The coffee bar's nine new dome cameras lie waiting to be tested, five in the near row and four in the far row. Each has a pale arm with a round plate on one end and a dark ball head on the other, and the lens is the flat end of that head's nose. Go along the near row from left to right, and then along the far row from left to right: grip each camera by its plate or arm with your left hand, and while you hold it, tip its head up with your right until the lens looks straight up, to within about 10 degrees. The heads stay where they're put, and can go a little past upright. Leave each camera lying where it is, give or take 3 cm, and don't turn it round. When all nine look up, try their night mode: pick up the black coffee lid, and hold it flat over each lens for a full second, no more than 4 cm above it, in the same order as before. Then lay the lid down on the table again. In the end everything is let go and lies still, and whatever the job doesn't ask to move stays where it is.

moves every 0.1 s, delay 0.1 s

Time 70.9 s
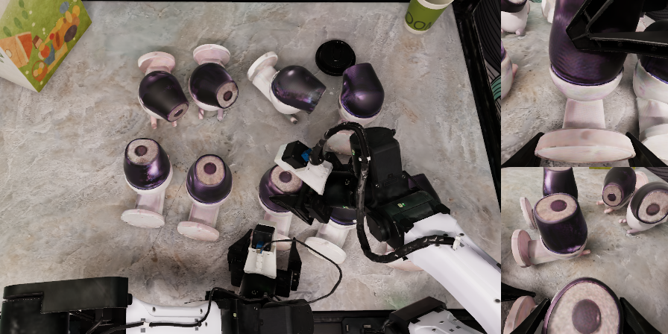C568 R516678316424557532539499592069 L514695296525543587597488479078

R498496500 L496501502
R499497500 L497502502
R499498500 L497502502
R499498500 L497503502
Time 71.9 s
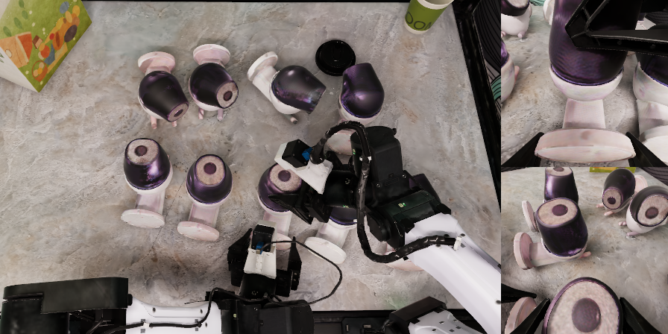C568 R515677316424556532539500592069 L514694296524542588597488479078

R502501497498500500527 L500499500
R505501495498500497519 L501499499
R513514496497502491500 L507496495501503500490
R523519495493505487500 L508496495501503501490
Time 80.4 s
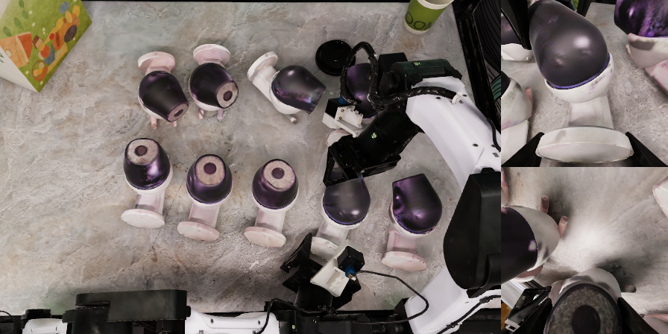C568 R543684318463591482580541544066 L539695292532540586586525456078

R488467509563468520490 L496499504500496499490
R487466505563467524490 L493499504500496500490
R490470499559469526490 L493499503500496502490
R492473493555470527490 L493499504500496502490
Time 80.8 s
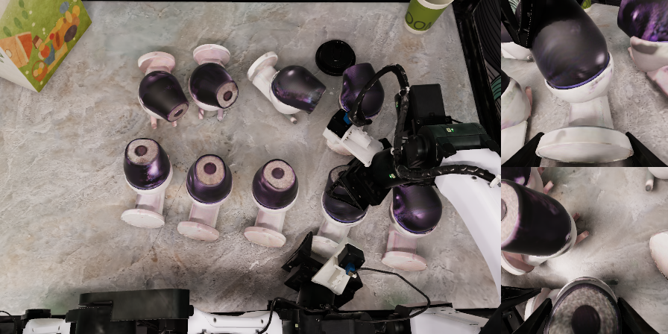C568 R542679316449584515560523577066 L539695292531540586588523458078

R496484492541479523490 L493500504500497502490
R500493490527486518490 L493500504501497502490
R498495494517491511490 L493500504501498502490
R497496496510493506490 L493500504501498502490
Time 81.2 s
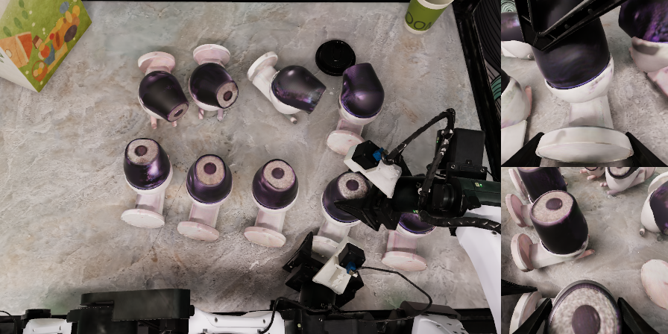C568 R544677312429563532544505589066 L540695292530540587589522459078

R496497498507496503490 L493501504501498502490
R497497498505497502490 L493501503501498502490
R497497498504497502490 L493501503501498503490
R498497498504497502490 L494500503
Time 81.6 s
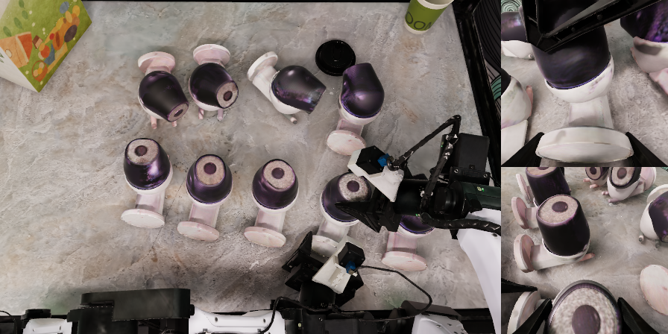C568 R543677312426559533542502591066 L539695293529540587589522460078

R498497498503498501490 L495500502
R498498498 L495500502
R499498498 L495500502
R500498499 L496500502
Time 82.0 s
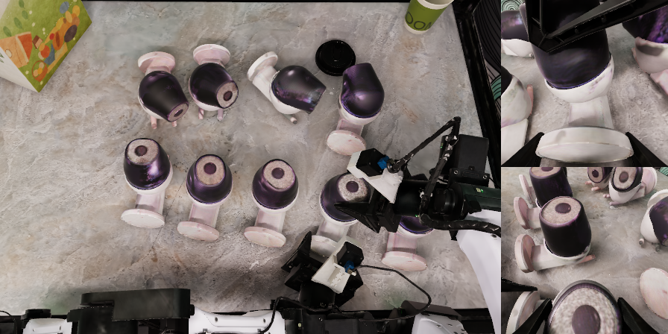C568 R543677312426558533541501591066 L539695293529540587589521460078

R499498498 L496500502
R499498498 L496500502
R500498499 L496500502
L497500502
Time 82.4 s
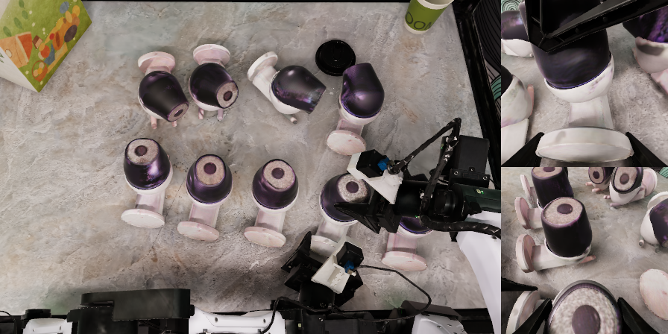C568 R543677312425558533540499592066 L539695293529540587589522461078

L497500502
L497500502
L498500502
L498500501
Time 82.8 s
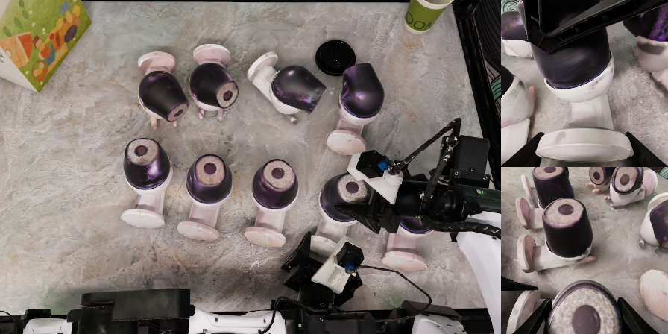C568 R543677311425558533540499592066 L539695293528540587589523461078

L498500501
L498500501
L498500501
L498500501
L498500501
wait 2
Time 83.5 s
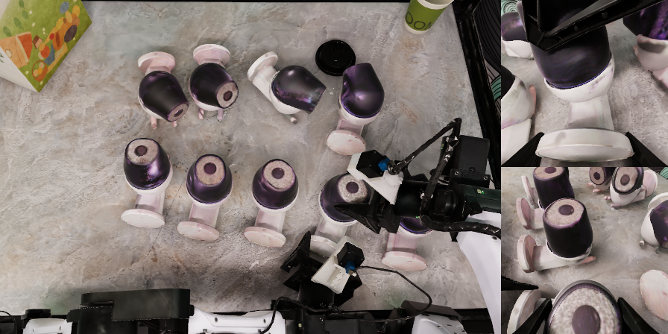C568 R543676311425558533540500592066 L538695293528540587589524461078

hold
R500500500500500500530
R500499499500500500530 L499500500500500500490
R500500498499500500521
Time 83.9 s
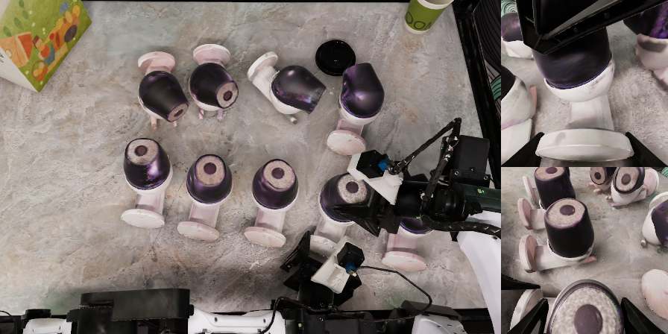C568 R543676311425558532540501592083 L538695293527540587588525461078

R500500498 L501500499
R502494496500499499500
R504488493500498499500
R509482491498499499500 L501497498500500499517
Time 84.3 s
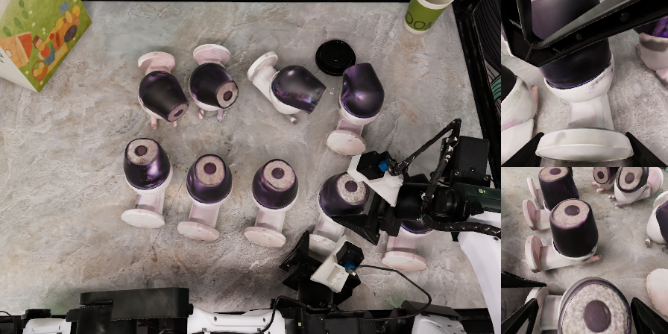C568 R543675309424558530539503592094 L538695293527541587588525461078

R513481488495500499500 L501494497500500499517
R522483488488506493500 L502485493500501499514
R529485488481512488500 L511469485500502493500
R535492493476517482500 L520458478498505491500
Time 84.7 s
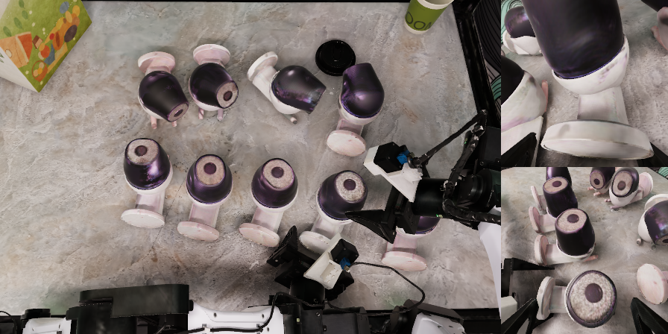C568 R547666309427561531542506590094 L533697295521543588586535462093

R539500496473521480500 L527449473495507490500
R545510500469526477500 L541437468485519489500
R552514503467531474500 L552430462474531490500
R555518508466537470495 L561429460468545490488
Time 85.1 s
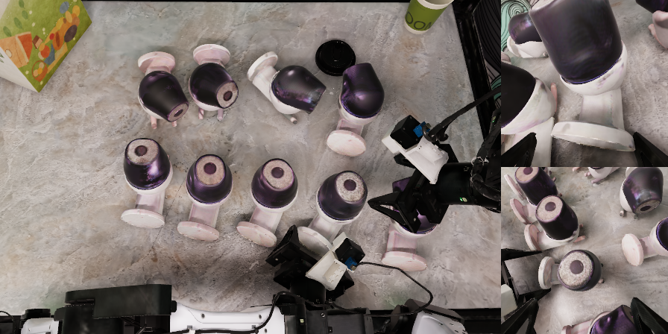C568 R557661310444578529560514579094 L533690292522550584580539455093

R556520511467540467495 L569429460467554490488
R549523510468541464494 L572448464470560491479
R544524508470542461500 L574464462474564491485
R533522504472540457495 L572471459478567488477
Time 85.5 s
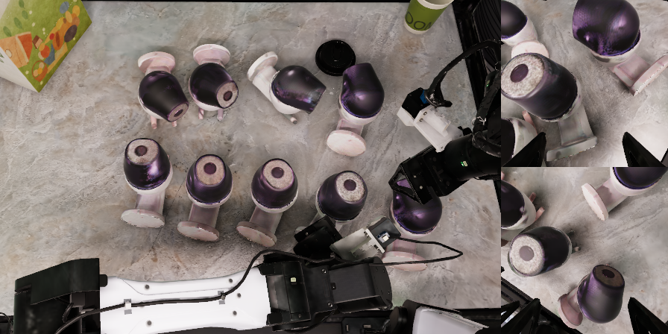C568 R569665315476596515585514550087 L544677291548572550555520419072

R527519501475539454500 L571473458481568484485
R518516500479532452500 L566475462484566480487
R513514500482527451500 L560471468486562475494
R509513500487517462500 L551470476491546475500
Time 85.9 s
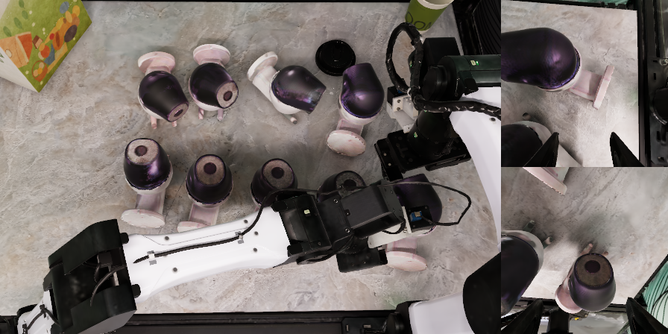C568 R570672318514598490597488523084 L558678291564577503508498400049

R508513501492509472500 L543470481494532476500
R512507499497505482500 L534469478497521480500
R513502500499503487500 L530467477499515481500
R512500501500501490500 L528466479500512483500
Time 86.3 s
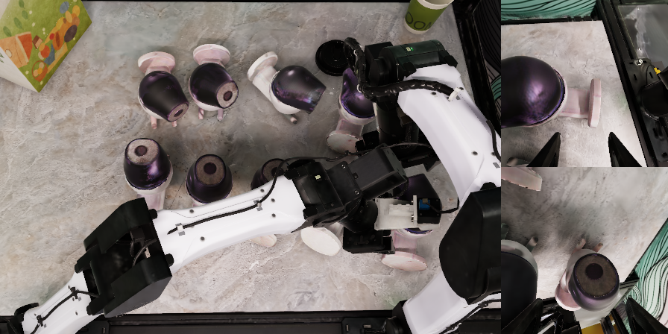C568 R569676318533592478594470516084 L564680291567572481484490402048

R511501501499500491500 L527466481501510483500
R510501502499499491500 L527467483501509483500
R510502502499499492500 L528467484501508483500
R509502502499499493500 L526469487501507484500
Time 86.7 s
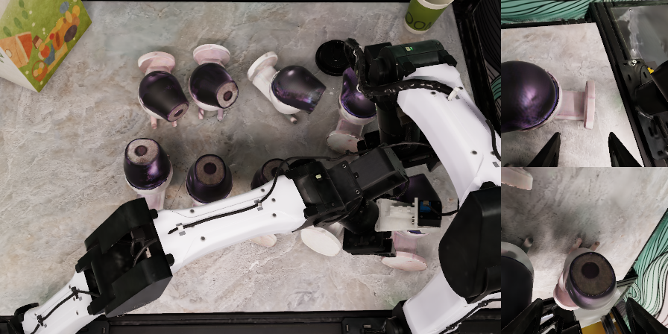C568 R570676318535591478593467515084 L564679290568570478480489403048

R506501501500499495500 L522474490501505486500
R504500500500499497500 L516483492501504490500
R502500500 L510491497501502494500
L506495501501500496500
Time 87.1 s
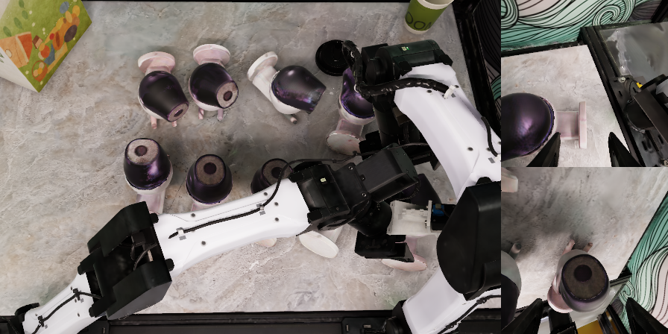C568 R572676319540589478591463516084 L570672286574562474473492404048

L503497503
L501499503
L499501502
L498502502
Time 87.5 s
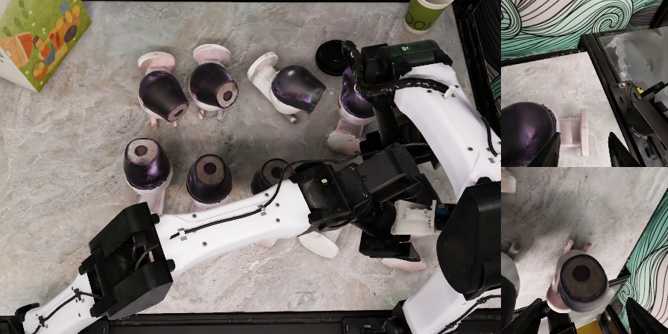C568 R572676319540589478591462516084 L571671287576560475473493404048

L498502501
L498502501
L498503500
L498502501
L498502500
L498503500
L498502500
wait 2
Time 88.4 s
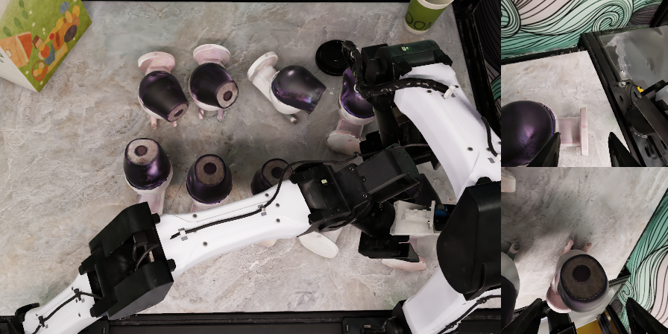C568 R572676319540589478591462516084 L571672287575561474473493404048

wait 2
R503505502503500501500 L506506498501498498500
R506510504505499502500 L511514496501497496500
R508515504505499502500 L513523495501498496500
R509514505506499502500 L514525494501500496500
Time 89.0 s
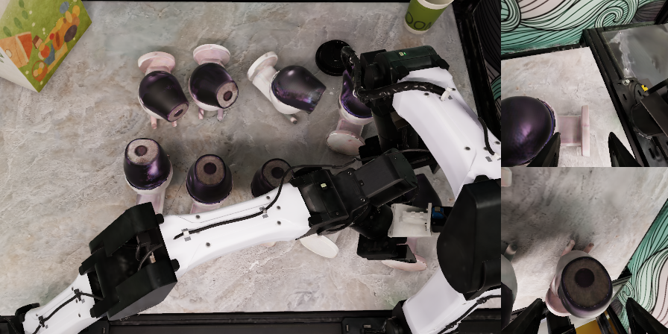C568 R573679317540588476591463517084 L571676287575561476475493403048

R508512505506500501500 L514526496501500497500
R507510504506500500500 L511531498
R506506502505500500500 L506532499500500501500
R505503501504500500500 L504528499
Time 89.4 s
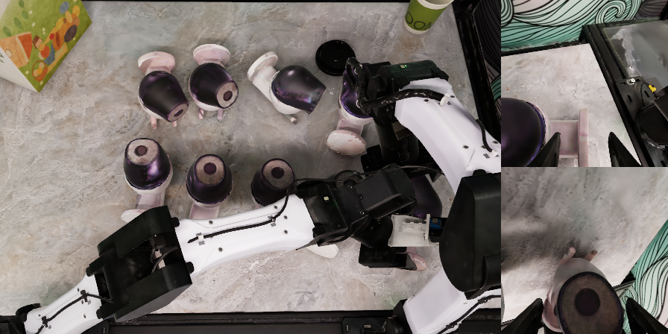C568 R575685316540588475592464518084 L573683285576560477475494403048

R504498503504500500500 L504517499
R503495504505500500500 L504510499
R503494505505500500500 L504506499
R503494504505500500500 L504506499
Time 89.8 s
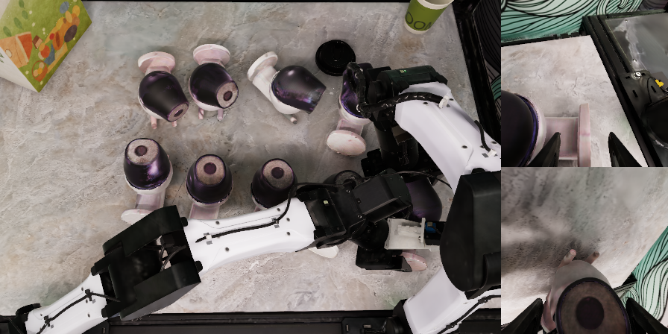C568 R575687315540588475592464518084 L574687285576561477475494403048

R503494504505500500500 L502507499
R502493504505500499500 L501506498
R502494504504501499500 L500503499
R502496503503500499500
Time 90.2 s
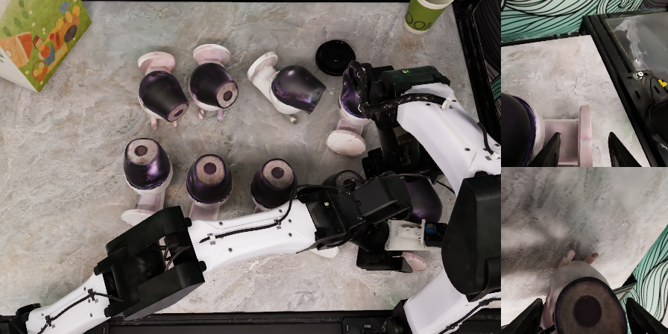C568 R575686316539589476592464518084 L574689285576561477475494403048

R502497503
R501498502
R501498502
hold
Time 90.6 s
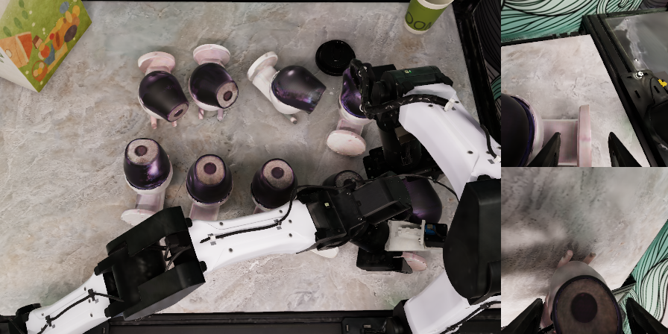C568 R576685316540589478591463517084 L574689285576561476475494403048

hold
hold
R498500501502502502465 L500500500500500501460
R497499502504504503465 L501500500500501501460
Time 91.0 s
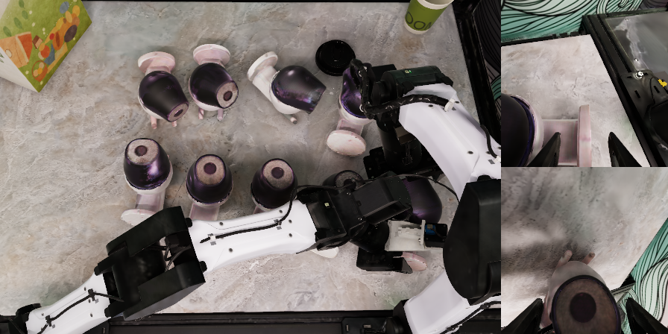C568 R576685316540589478591463517075 L574689285576561476475494403037

R499497503509514503483 L501500500500501500474
R501496503514523503485 L501499499499501500489
R506494502520537502485 L500499499499501500489
R510492501525547500485 L500500498499501500489
